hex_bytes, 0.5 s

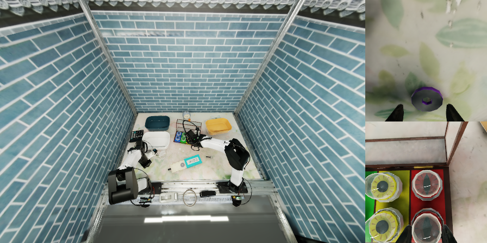R 118 831 466, 9 81 57, 98 2 -19, 33. L -281 867 273, -1 100 1, 74 1 -68, 46. Camera 891, 1 77 63, 100 -1 0

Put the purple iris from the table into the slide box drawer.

7F57FC7FA7FC7E18058778077FE83A7F97F97F0817
